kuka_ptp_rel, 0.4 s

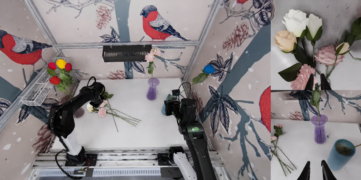R joints 2 41 53 -38 -11 1, 262 -259 296, 87 24 -43, 22 -97 -10, 23. L joints -13 105 81 -52 -12 -70, 386 244 94, 26 16 -95, 83 -54 13, 14. Camera -120 -74 871, 64 1 -77, -1 -100 -2

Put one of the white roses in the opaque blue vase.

R: GRIP(24.2)
L: PTP_REL {A1 0.20, A2 0.01, A3 -0.31, A4 0.38, A5 0.03, A6 0.54}
L: GRIP(14.5)
